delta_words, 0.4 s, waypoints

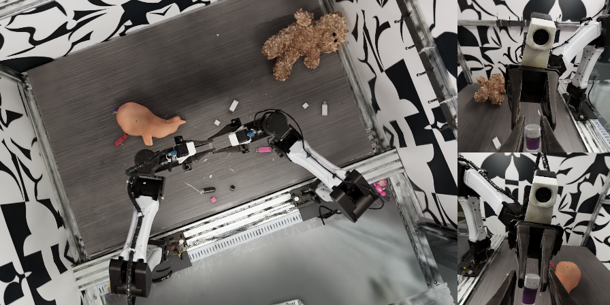R -44 1084 77, -94 -5 -34, -33 -12 94, 34. L -58 1087 73, 96 4 29, 29 -2 -96, 17. Camera 1389, 0 100 5, 100 0 0

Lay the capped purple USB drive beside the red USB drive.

R right 10 down 29 away 4 tipnear 5 ccw 1 tipright 4 open 1 L left 2 down 4 near 1 tipaway 0 close 7
